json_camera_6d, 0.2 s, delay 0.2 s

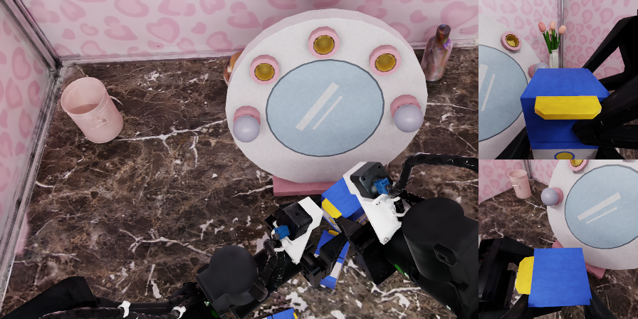R 155 69 672, -43 -35 83, 80 -57 17, 47. L 137 78 713, 78 -59 21, 61 66 -45, 54. Camera 856, -13 -47 -87
{"right": {"position": [0.155, 0.069, 0.672], "rotation": [-0.420, -0.740, -0.524, 0.801, -0.575, 0.170], "gripper": 0.047}, "left": {"position": [0.137, 0.078, 0.713], "rotation": [-0.127, -0.474, -0.871, 0.609, 0.656, -0.445], "gripper": 0.054}}

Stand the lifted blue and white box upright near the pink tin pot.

{"right": {"position": [0.155, 0.069, 0.672], "rotation": [-0.420, -0.740, -0.525, 0.801, -0.575, 0.170], "gripper": 0.045}, "left": {"position": [0.138, 0.079, 0.712], "rotation": [-0.127, -0.474, -0.871, 0.605, 0.659, -0.447], "gripper": 0.045}}
